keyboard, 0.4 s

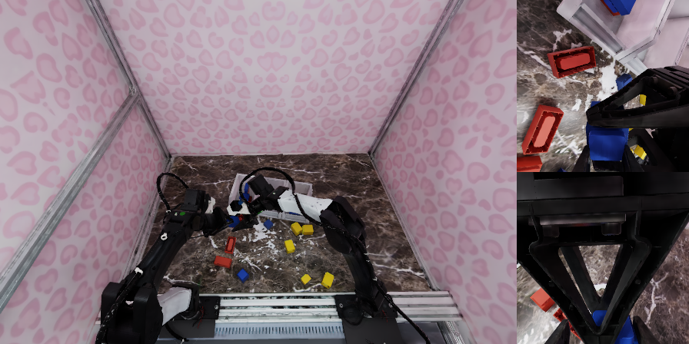R -112 772 380, -82 43 -37, -43 -4 90, 52. L -125 754 372, 57 76 32, 70 -65 29, 24. Camera 889, -1 77 64, 100 1 0

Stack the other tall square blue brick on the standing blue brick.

R> d27 r11 w4 e4 l1 z2 L> a4 f5 s19 k1 e5 j3 x24
